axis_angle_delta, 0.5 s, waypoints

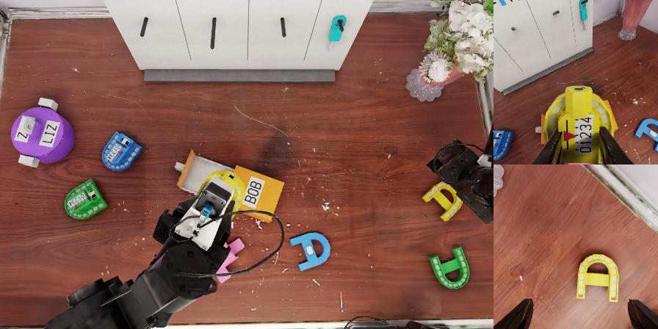R 311 -417 105, 27 -22 -94, -75 -66 -6, 89. L 252 40 256, 75 -40 -52, -52 -85 -10, 33. Camera 159 2 859, 24 -1 -97, -2 -100 1

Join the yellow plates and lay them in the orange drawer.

right position: -3.1 0.5 -3.0; rotation: 0.47 0.87 -0.14 11.2; gripper: 9.0
left position: 0.0 0.0 0.0; gripper: 0.0
